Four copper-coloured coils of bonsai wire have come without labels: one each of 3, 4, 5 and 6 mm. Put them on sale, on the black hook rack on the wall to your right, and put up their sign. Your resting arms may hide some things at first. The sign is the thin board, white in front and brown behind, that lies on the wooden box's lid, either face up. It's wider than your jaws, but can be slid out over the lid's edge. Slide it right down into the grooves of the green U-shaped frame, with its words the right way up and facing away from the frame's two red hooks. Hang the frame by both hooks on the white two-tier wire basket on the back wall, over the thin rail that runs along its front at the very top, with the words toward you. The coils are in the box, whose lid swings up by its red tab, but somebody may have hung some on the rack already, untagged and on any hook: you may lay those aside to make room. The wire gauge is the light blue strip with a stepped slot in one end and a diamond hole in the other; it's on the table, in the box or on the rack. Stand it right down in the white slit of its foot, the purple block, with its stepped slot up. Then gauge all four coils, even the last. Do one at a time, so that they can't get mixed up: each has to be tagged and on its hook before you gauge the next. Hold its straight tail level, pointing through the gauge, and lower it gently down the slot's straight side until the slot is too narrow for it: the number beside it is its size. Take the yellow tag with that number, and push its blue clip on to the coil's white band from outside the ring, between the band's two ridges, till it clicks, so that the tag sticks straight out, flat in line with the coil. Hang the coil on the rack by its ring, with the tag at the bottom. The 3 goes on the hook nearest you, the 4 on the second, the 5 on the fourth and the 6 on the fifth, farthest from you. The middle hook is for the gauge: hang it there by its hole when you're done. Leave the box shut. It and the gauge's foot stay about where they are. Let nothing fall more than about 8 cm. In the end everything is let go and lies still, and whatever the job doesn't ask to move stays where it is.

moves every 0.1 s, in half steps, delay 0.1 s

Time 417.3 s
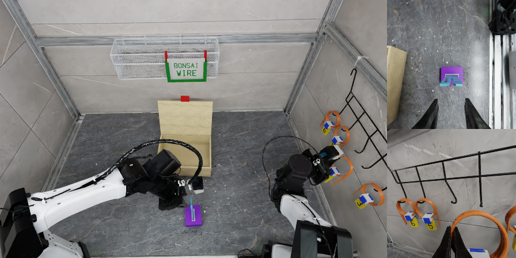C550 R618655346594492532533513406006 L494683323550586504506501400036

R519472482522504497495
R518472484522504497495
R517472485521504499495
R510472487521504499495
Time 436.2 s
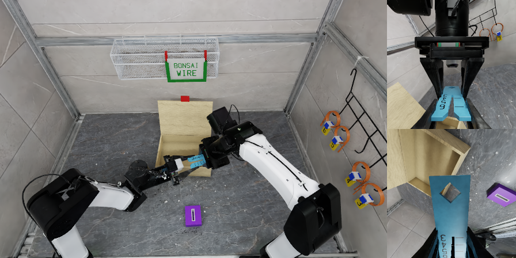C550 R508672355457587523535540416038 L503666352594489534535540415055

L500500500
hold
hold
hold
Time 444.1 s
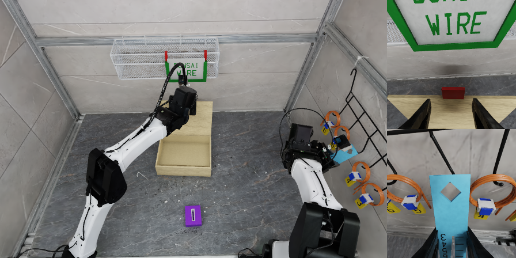C550 R622666351592536514512507401038 L490657423503541591600501496056

R509498507505494504490 L504516521
R508498512506494502490 L501522521
R507500511506494502490 L501524518
R507500511504494501490 L502522520
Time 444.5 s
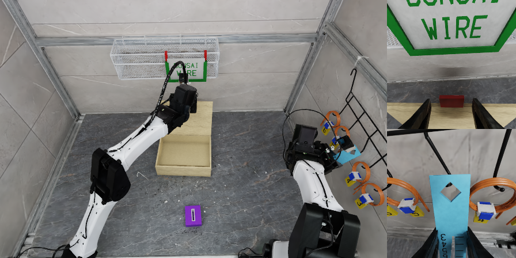C550 R624666350592536514512508401038 L491657426503541591600501496056

R508500509503494502490 L502522520
R508500509503494502490 L503518515
R509504507503496502490 L504516508
R509504507503496502490 L502514504
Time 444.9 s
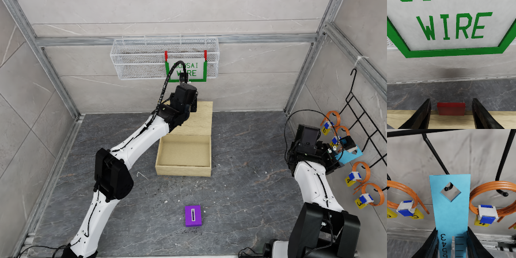C550 R626666350592536515513508401038 L491659428503541591600501496056

R508506509503496502490 L502510501
R505506509503494502490 L503510502
R501506511503494502490 L503510502
R498504512503494502490 L500508503
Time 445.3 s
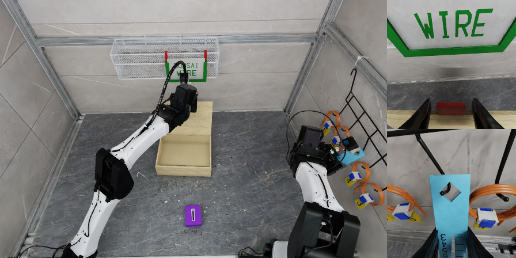C550 R627666350592536515513509401038 L491659428504542591600501495056

R497502510 L500508503
R497502510 L499506502
R497502510 L502506501
R498500509
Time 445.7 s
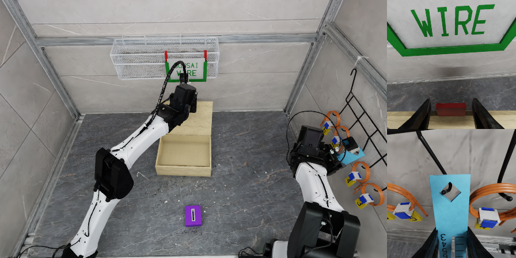C550 R627667351592536516514509401038 L491660428505542590600501494056

R498500506
R499500504
hold
L500496500
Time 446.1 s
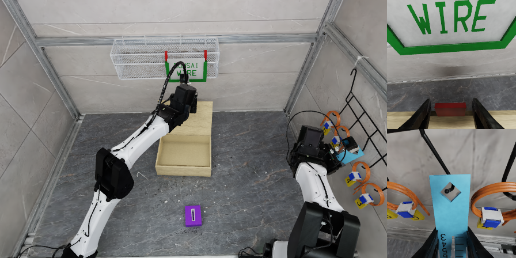C550 R627667351591537518515510402038 L491661428505543590600501494056

L500496500
L500496500
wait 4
R504502501500500500507 L498498499503498500495
R508504499 L498500499503498500495
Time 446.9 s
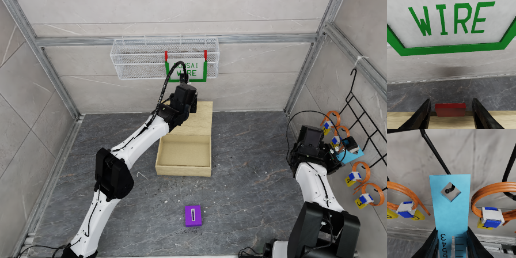C550 R627667351591537518515510402038 L491660428505543590600501494055

R511506499 L498500499500498500494
R514508498 L498498499501498498494
R511514499 L498494499503498500494
R508520499 L498494499503498500494
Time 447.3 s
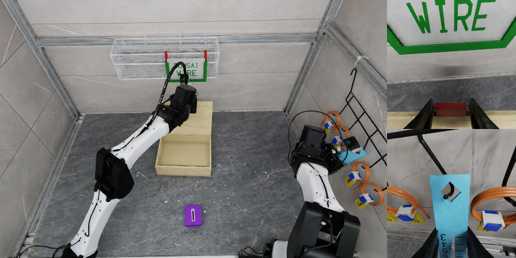C550 R629666351592536518515512402038 L491661428504543590600502494046

R504520498 L498494499501500498494
R503518500 L498492499501500498494
R502514501 L500490500501500498494
R503512500 L501490498501500498494
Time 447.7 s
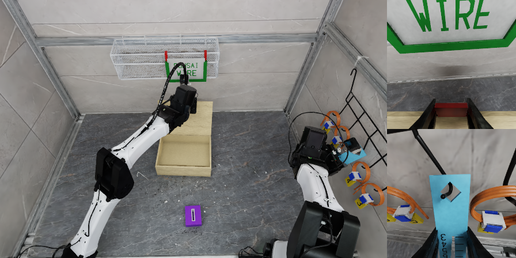C550 R629667351591536518515512402038 L491662429504543590600502495038

R503512500 L500490500501500498494
R503514500 L500490500501500498494
R503512500 L500490500501500498495
R500510500 L501490498501500498495
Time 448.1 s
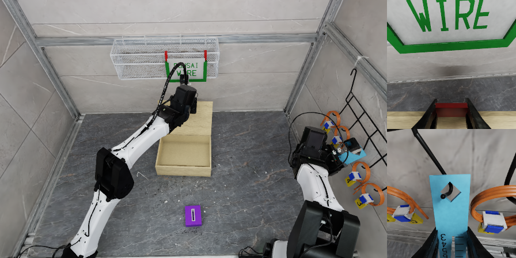C550 R629668351591537518515511402038 L491662428504543590600502495036

L500490500501500498507
L500490500
L498490499
L500490500
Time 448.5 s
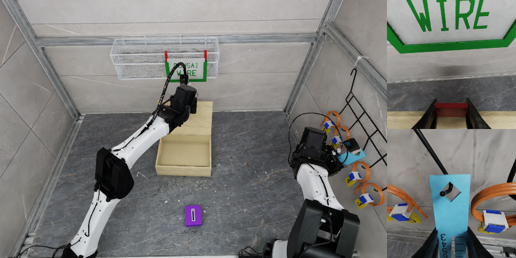C550 R629668351591537518515511402038 L491662428504543590600502495036

L500492500
R500502500500500500514 L498486470
R500502500500500500514 L499482440497500500500
R500502500500500500509 L492480435
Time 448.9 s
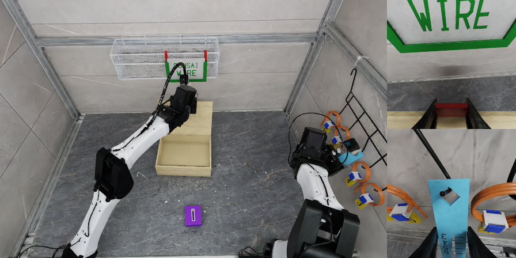C550 R629669351591537518515511402051 L491661426504543590600501495036

L492486423493500502500
L491490414493500502500
L492492423495500503500
L491500419495500503500
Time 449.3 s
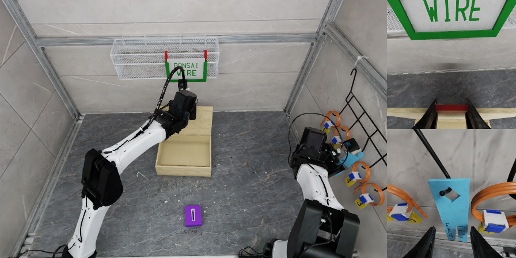C550 R629669351591537518515511402051 L490660415504546589600500495036

L490504416495500503500
L492506423496500505500
R490496497 L491514421495500503500
R480494497 L491520419495500503500
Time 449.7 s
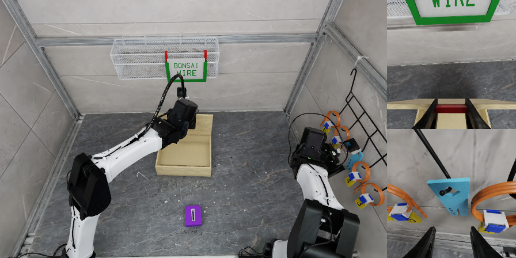C550 R629669351591537518515511402051 L490661404504548588600499495036

R478492495 L491520424495500503500
R472490490 L491528424495500503500
R471484485 L491534424495500503500
R475480483 L492534430495500503500
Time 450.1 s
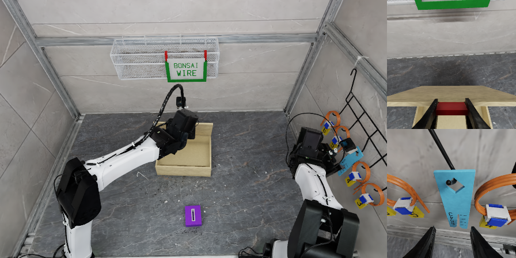C550 R626670352591538519517509402051 L489665393505551586600500495036

R455468480501506498500 L491542431495498503500
R436460478502506497500 L492548430496498502500
R438458479502506497500 L491546434
R437448473505510497500 L491554437495498503500
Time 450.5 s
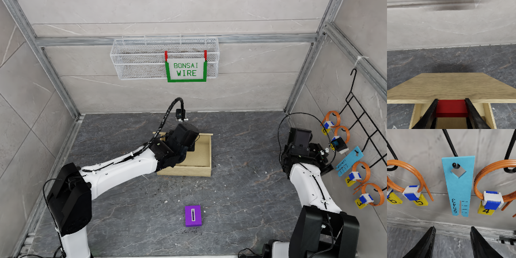C550 R617668352590539521519508402051 L489672384504553585600500495036

R436444468505512497500 L492558443493498502500
R439448467504512495500 L491558444493500502500
R462462467501510496500 L492572443492500504500
R492476465499512494500 L492582443492500504500
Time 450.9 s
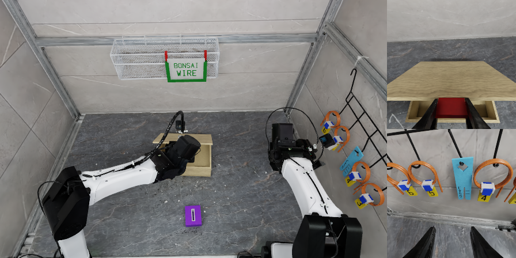C550 R606663352589539522519512403051 L488678377504554584600500495036

R502482471497510495500 L491576450492500504500
R505480478498508493500 L492586453489500504500
R504478482499506494500 L492588458489502504500
R504476485501506493500 L492590458489502504500
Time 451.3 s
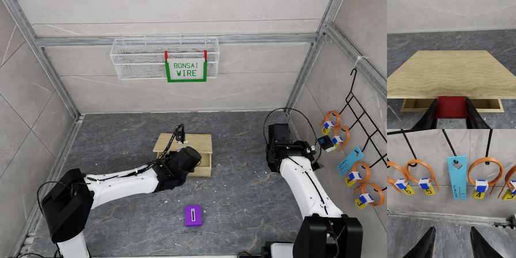C550 R606664349590539519517510402051 L488686372504555583600499495036

R503478490501506496500 L491592463488502506500
R503482492 L492590468488500506500
R502488494 L492582471488500506500
L494584472487500507500
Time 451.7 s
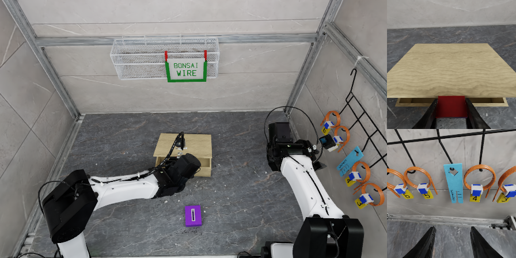C550 R607661348591537517514510402051 L488691370505556583600499495036

L493584474487500507500
L493580477488500506500
L493580477488500506500
L493578479488502506500
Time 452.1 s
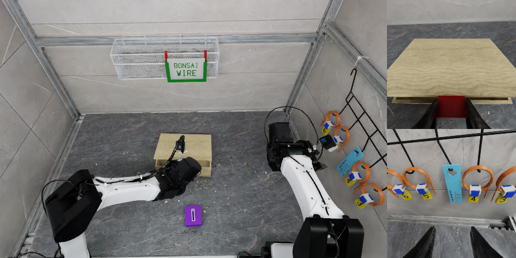C550 R607661348591537516514509401051 L488694369504556583600499496036

L493576479488502506500
L492578481487502507500
L494578482487502507500
L494578482487502507500
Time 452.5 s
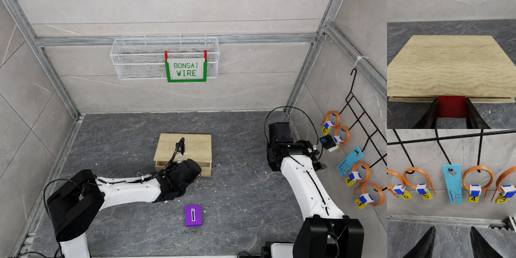C550 R607661348591537516514510401051 L488696369504557582600499496036

L494574482487502507500
L492566484489502507500
L492560484489502507500
L494558485491502505500
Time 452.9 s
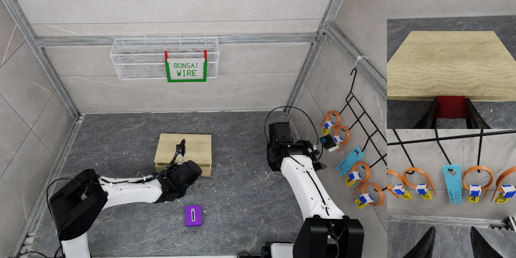C550 R607661348591537516514510401051 L488698368504558581600499496036

L494558485491502505500
L493556487491502505500
L493550487491502505500
L493532489493502505500
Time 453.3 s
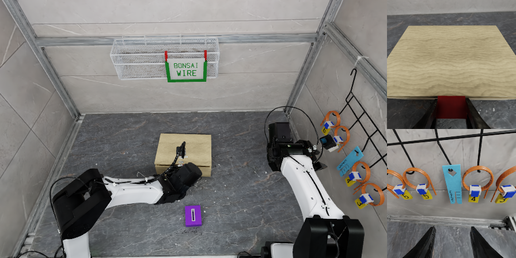C550 R607661348591537516514510401051 L488703368504559580600499496036

L492516491493502505500
L492512491495502506500
L492510491495502506500
L493510492495502506500
L493510492495502506500
L493510492495502506500
L493510492496500505500
L493510492496500505500
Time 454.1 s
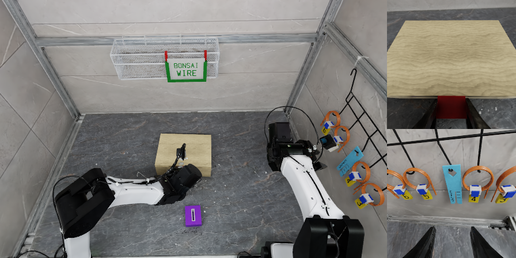C550 R607661348591537517514510401051 L488704368504560580600499495036

L493508492496500505500
L493508492496500505500
L493508492496500505500
L494506495
L494506495
L495504496
L495504496
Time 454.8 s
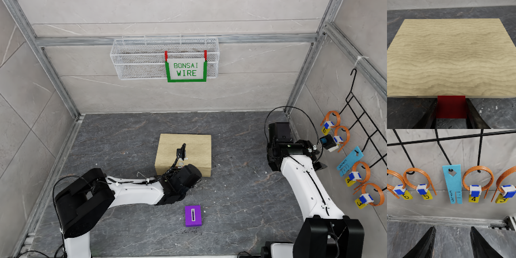C550 R607661348591537517514510401051 L488705367504561579600499495036

L495502496
L495502496
L497502498
L497502498
L497500498
L497500498
L497500498
L497500498
L497500498
L497500498
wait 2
L497500498500500503520
L497500498500500503520
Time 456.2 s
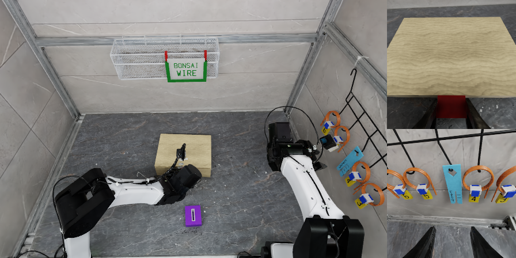C550 R607661348591537517514510401051 L487707366503563578600502494043

L501490508504498498512
L514468527513496487500
L520464529515496484500
L522464527515498484500
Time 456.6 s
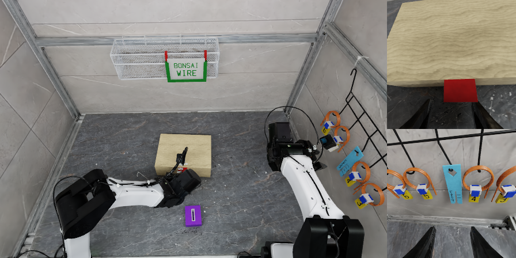C550 R607661348591537517514510401051 L485710363500566575599507493055

L520466526514498486500
L515470522512498489500
L509466502509498492500
L501464480505498497500
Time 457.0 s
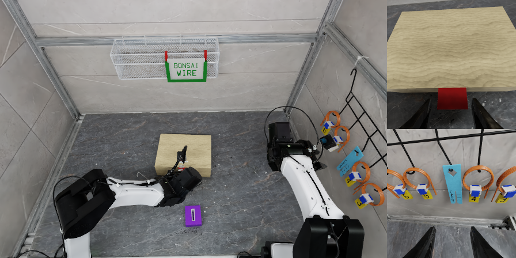C550 R607661348591537517514510401051 L488707365504562578600502494055

L496440456
L493414441
L492390427
L486380425
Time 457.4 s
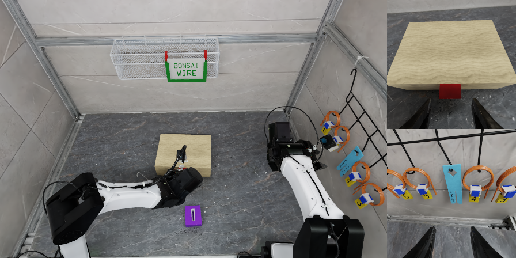C550 R607661348591537517514510401051 L489695360506560580600499493055

L479422445496496505500
L473470463493496509500
L471512479492496514500
L477522484492498514500
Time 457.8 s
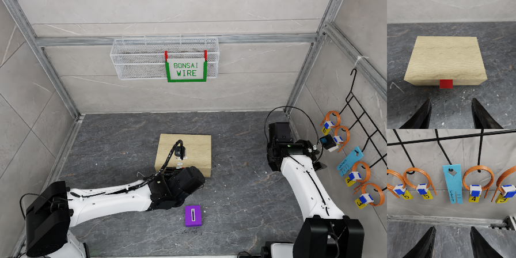C550 R607661348591537517514510401051 L489683354507559580600498493055

L483516486495498509500
L486514489495498506500
L489510491496498505500
L491508495
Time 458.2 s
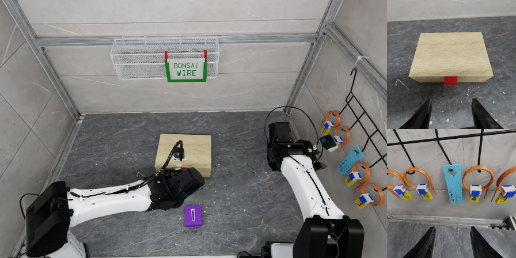C550 R607661348591537517514510401051 L487684353504561579600500495055

L495506496
L497504498
hold
hold
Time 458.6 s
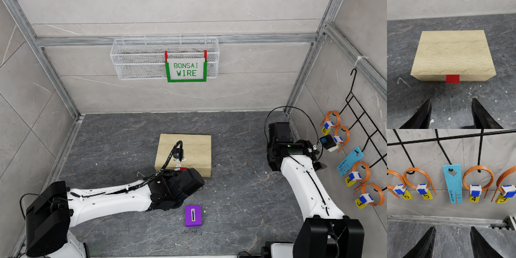C550 R607661348591537517514510401051 L487685353503562579600501495055

hold
hold
hold
hold
L503496500
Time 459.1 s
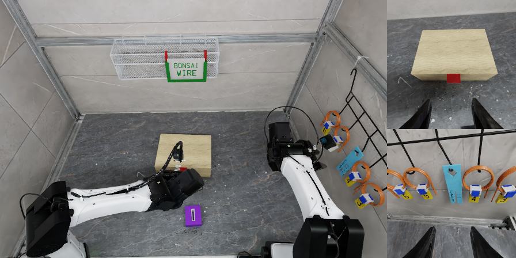C550 R607661348591537517514510401051 L486685353503562579600502495055

L502496501
L502496501
L502496501
L503496500
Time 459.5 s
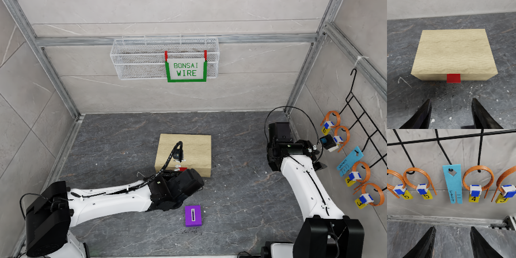C550 R607661348591537517514510401051 L486685353503562579600502495055

L502496501
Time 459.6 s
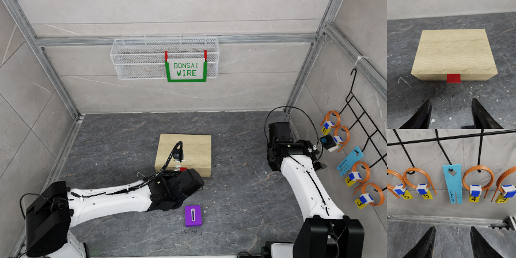C550 R607661348591537517514510401051 L486685353503562579600502495055

done
